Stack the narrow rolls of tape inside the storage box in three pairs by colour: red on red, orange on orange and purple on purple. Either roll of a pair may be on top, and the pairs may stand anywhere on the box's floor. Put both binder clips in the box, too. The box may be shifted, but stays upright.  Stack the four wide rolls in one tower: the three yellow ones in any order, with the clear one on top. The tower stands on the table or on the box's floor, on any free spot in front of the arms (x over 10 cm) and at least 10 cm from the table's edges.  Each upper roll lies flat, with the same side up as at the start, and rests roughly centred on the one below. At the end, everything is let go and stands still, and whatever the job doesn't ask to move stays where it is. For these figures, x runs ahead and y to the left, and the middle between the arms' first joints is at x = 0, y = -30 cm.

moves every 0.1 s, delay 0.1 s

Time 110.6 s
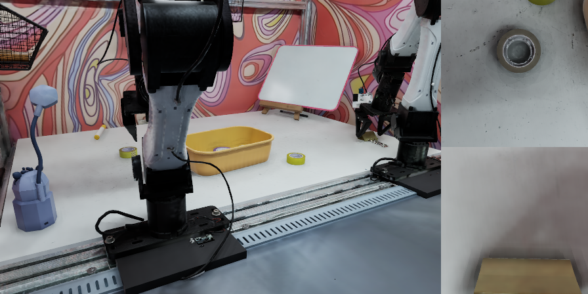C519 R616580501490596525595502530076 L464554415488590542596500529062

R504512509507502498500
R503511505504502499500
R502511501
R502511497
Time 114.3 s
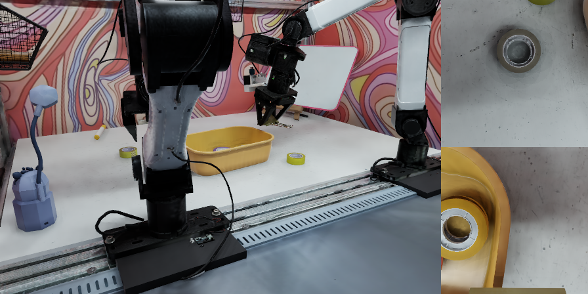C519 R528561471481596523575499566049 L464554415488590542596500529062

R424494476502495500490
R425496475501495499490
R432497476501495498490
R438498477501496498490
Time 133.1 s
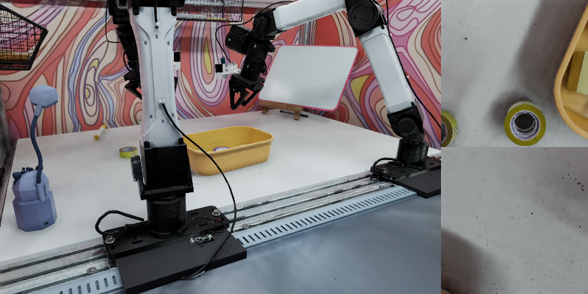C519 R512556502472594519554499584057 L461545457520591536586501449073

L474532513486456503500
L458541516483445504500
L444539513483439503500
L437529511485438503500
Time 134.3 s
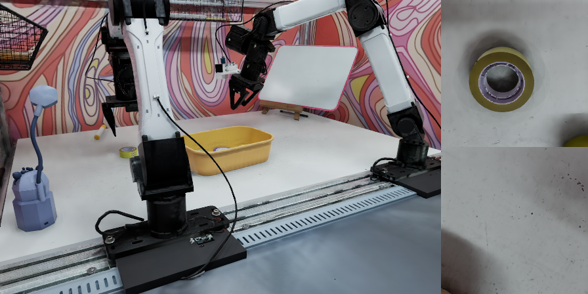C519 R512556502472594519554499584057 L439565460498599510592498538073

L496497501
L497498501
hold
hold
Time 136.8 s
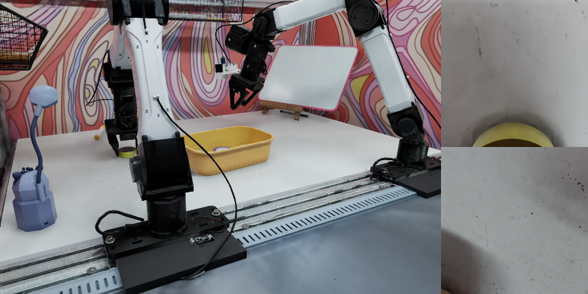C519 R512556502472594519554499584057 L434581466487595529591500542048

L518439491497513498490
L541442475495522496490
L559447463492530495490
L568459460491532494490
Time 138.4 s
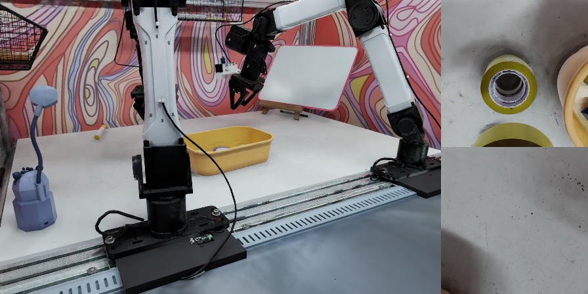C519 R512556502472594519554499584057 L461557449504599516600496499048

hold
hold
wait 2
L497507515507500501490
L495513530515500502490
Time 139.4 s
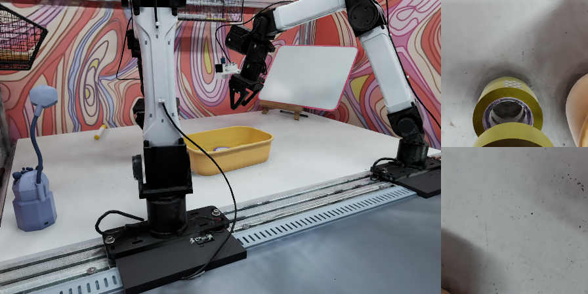C519 R512556502472594519554499584057 L462568451504597523600496497048

L495508517510499502490
L496504513508500502490
L497501510506500502490
L497500508504500501490
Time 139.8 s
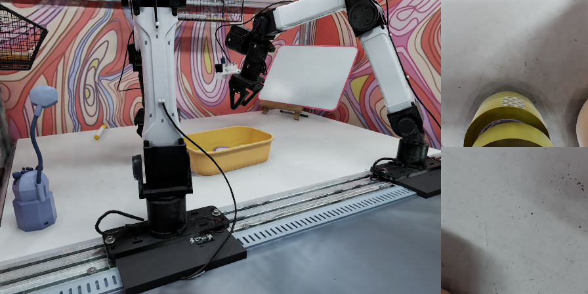C519 R512556502472594519554499584057 L462572452503596529600498497048

L497498508504500501490
L498498507503500501490
L498498507503499501490
L498498507503499501490
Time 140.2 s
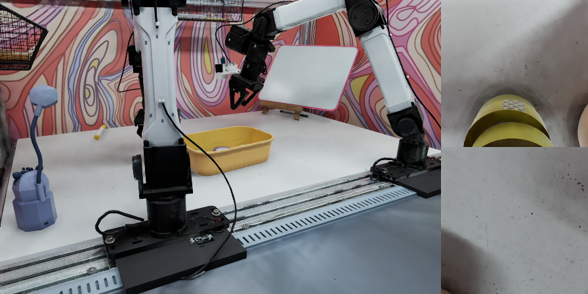C519 R512556502472594519554499584057 L462572452503595530600498497048

L498498506
L498499504
L499499502
hold
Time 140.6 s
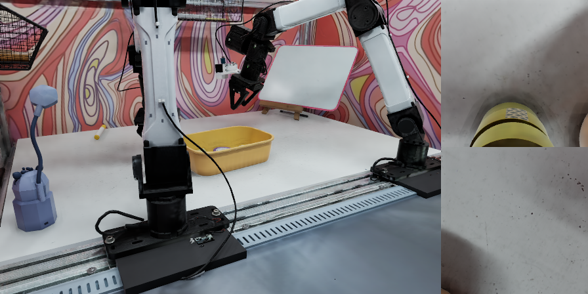C519 R512556502472594519554499584057 L461572454502595532600499497048

hold
hold
L499500499500500500514
L499500499500500500508
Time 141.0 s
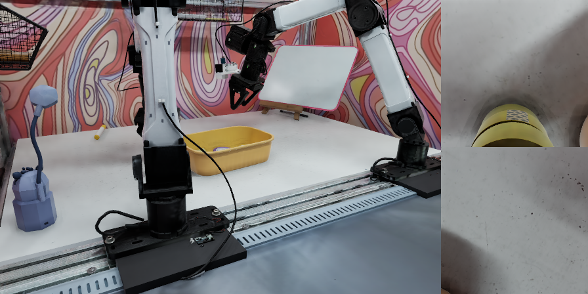C519 R512556502472594519554499584057 L461572454502595532600499497049

L499500499500500500505
hold
hold
hold
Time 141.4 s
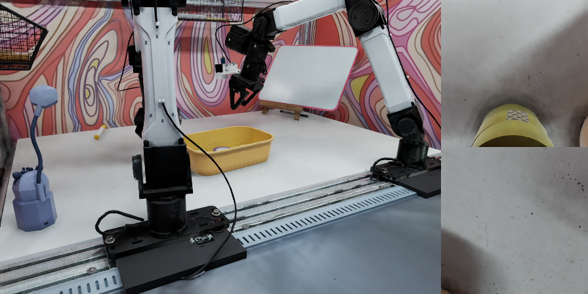C519 R512556502472594519554499584057 L461572454502595532600499497056

hold
L500487501
L500474502
L500458499498497500500
L499445498496494500500
L500453483493491500500
L501468467489489499500
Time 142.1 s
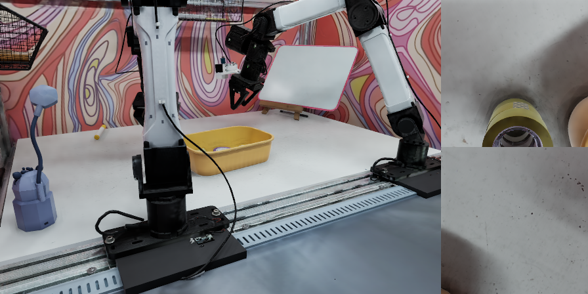C519 R512556502472594519554499584057 L460560455501594534600499500056

L502489445483486498500
L502498434481483498500
L502514435482482498517
L500530437482482498517
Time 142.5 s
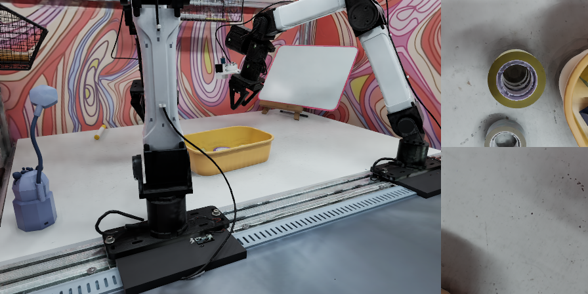C519 R512556502472594519554499584057 L461554443499597524599498512060

L499534454485486498509
L498531470489489499500
L498516487494493500500
L498507496498496501500
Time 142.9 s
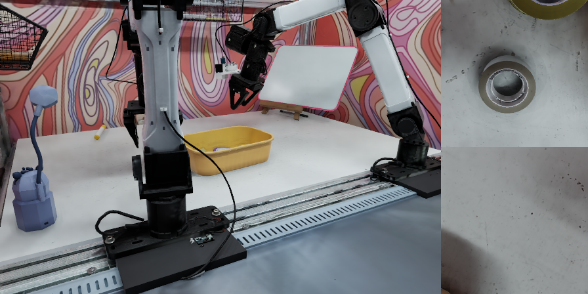C519 R512556502472594519554499584057 L462563428499600510597498524072

L497502500499497501500
L498502499
L498502497
L498502497
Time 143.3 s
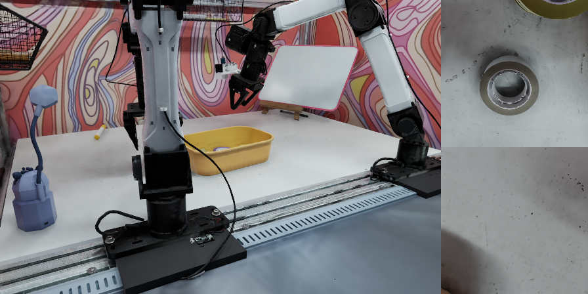C519 R512556502472594519554499584057 L462564429498599510597499526072

L499502497
L499502497
L500502497
L500502498
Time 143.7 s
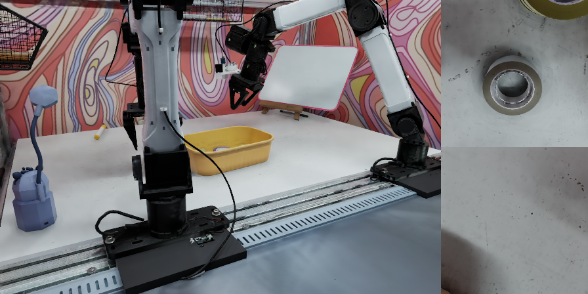C519 R512556502472594519554499584057 L461564428498599510596500527072

L500501498
hold
hold
hold
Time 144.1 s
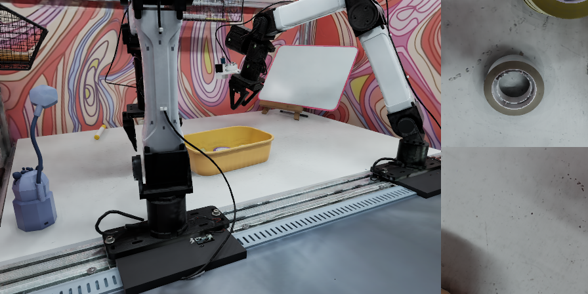C519 R512556502472594519554499584057 L461565428498600509596500528072

hold
L498503511507501501500
L495508522513501503500
L494519524516501503500
L495526525517501504500
L496526521516501503500
L497523519515502503500
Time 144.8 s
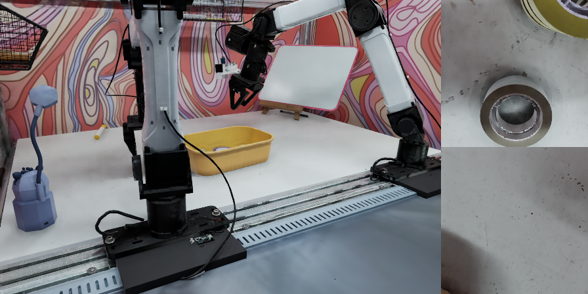C519 R512556502472594519554499584057 L460573430496599516596500528072

L497518518514502503500
L497514516513502503500
L498510514511502503500
L498507512510502502500
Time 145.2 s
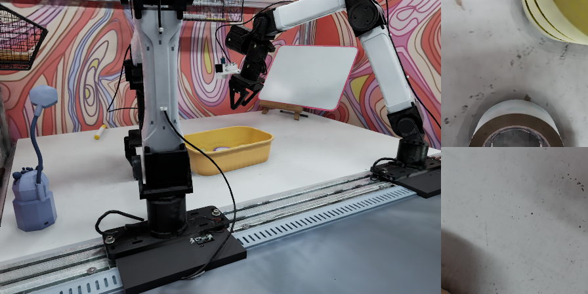C519 R512556502472594519554499584057 L460580430493597523596500528072

L499506509508502501500
L501506506506502501500
L502505504504502501465
L502505501502502500465
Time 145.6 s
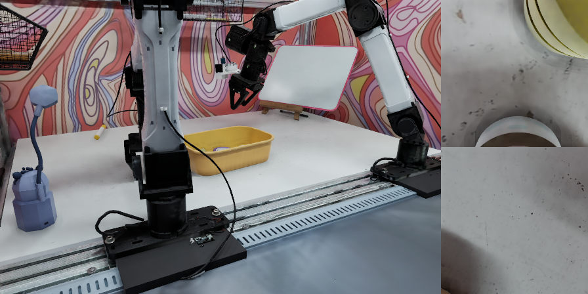C519 R512556502472594519554499584057 L459582432492595529596500529064

L503506499501502499481
L504506498500502499492
L504506498500503499492
L504506498500503499492
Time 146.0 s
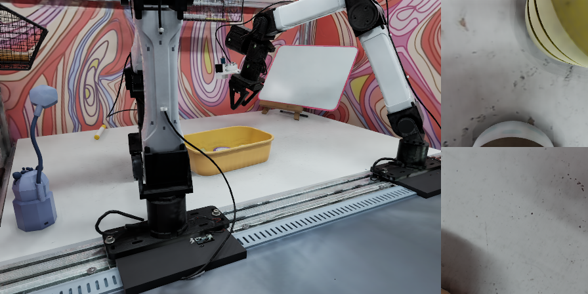C519 R512556502472594519554499584057 L459582433491595530596500529046

L503490500499502500490
L501474501
L503454511496506499490
L505436524495511498490
L508432535493515497490
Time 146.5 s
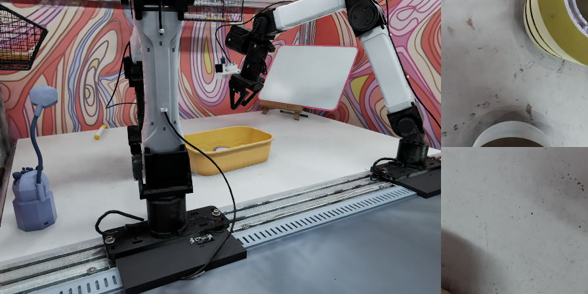C519 R512556502472594519554499584057 L458574434492596528596500528046

L513442534488518495490
L517463522486516495490
L517476512487513495490
L514488499491509496490
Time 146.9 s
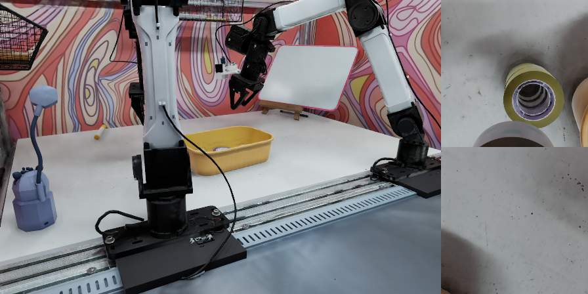C519 R512556502472594519554499584057 L458555449496597523599500517046

L510494496494506497490
L508497496497504498490
L507497501499504498490
L506496505501504499490
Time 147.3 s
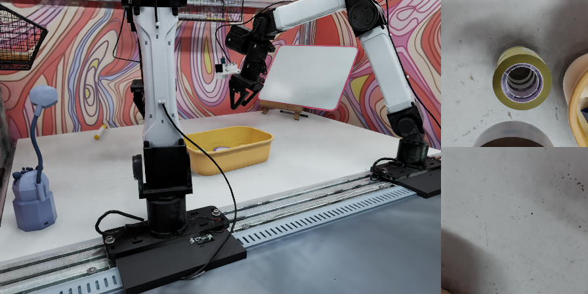C519 R512556502472594519554499584057 L460554447499599515599499513046

L505495506502504499490
L505496506503503499490
L503497504
L501498502
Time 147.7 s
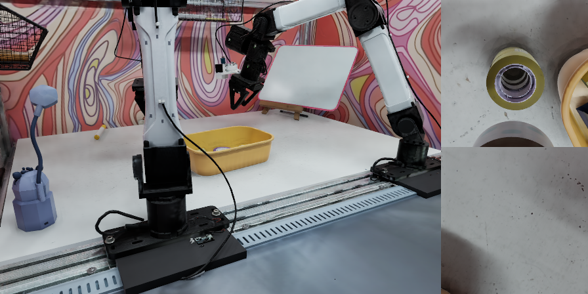C519 R512556502472594519554499584057 L461553448500599516599498511046

L500498502
L500498502
L499498502
L499498502
L499498502
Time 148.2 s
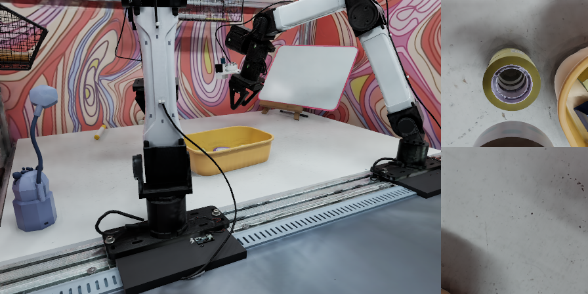C519 R512556502472594519554499584057 L462553448501599516599498510046

hold
hold
hold
L497506513506499501490
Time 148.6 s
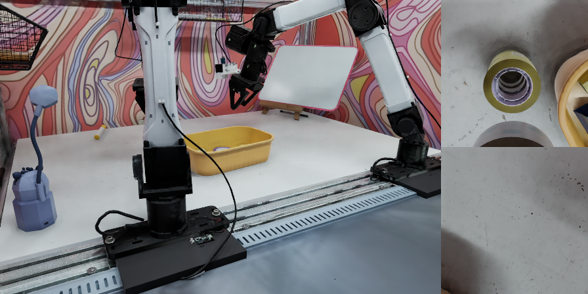C519 R512556502472594519554499584057 L462553449501599517599498510046

L494513525513499503490
L495528522513499503490
L497540512509499502490
L499535506507499501490
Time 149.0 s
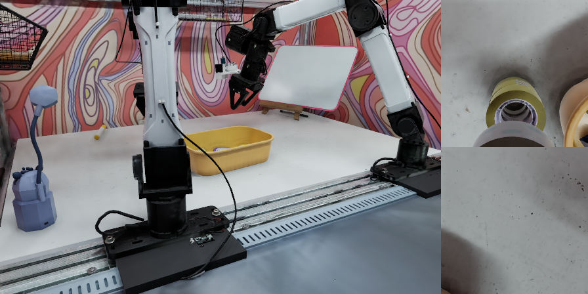C519 R512556502472594519554499584057 L461558453499597525600499510046

L499526505506499501490
L498517504505499501490
L499512501502499500490
L500509499
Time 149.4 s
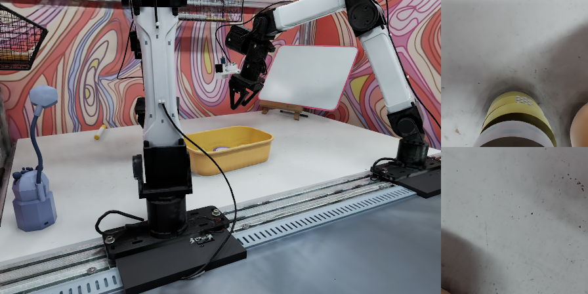C519 R512556502472594519554499584057 L461566454498596529600499510046

L500507498
L501508496
L501508495
L501508495
